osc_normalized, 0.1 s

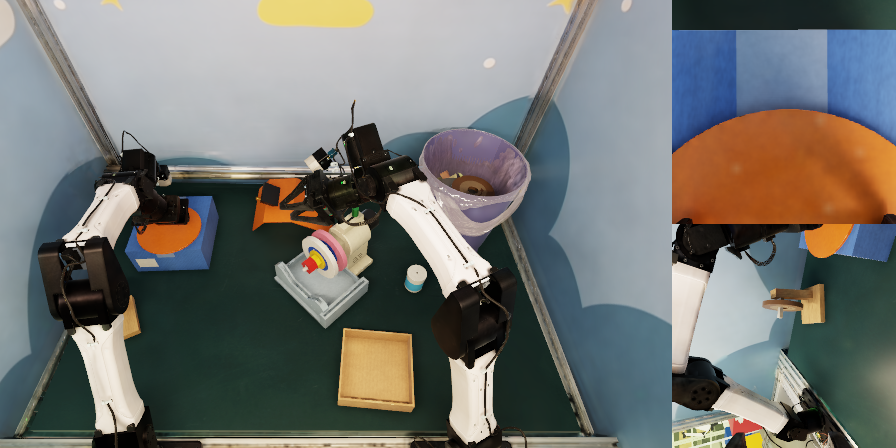R 374 31 321, -1 90 -43, 18 -42 -89, 36. L 532 374 109, 44 2 -90, 5 -100 0, 85. Camera -133 -43 882, 64 -2 -76, 0 -100 2

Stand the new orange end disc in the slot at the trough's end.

[0.000, 0.000, 0.000, 0.000, 0.000, 0.000, 0.24, 0.062, 0.002, -0.001, 0.000, -0.023, -0.004, -0.84]
